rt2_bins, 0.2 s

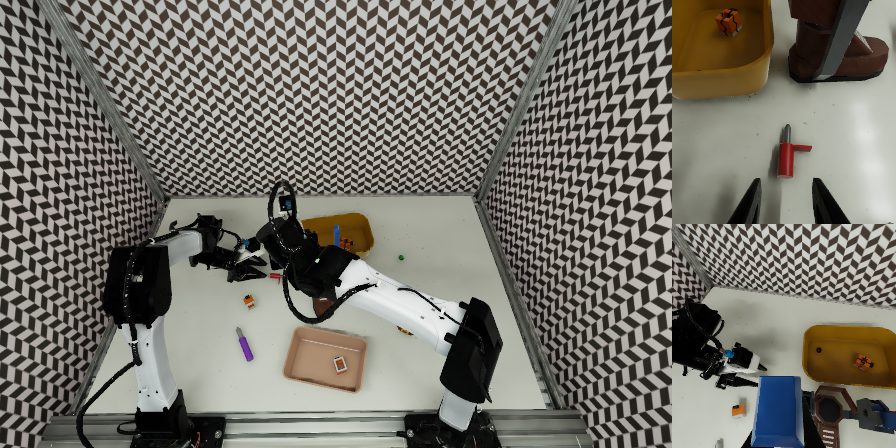R 344 54 286, 81 26 -52, 27 -96 -7, 12. L 405 163 52, 5 -81 -59, -100 -6 1, 35. Camera -114 -56 892, 63 0 -77, -1 -100 -1

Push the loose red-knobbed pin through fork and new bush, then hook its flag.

0 128 128 124 127 128 128 255 131 128 126 128 124 124 158
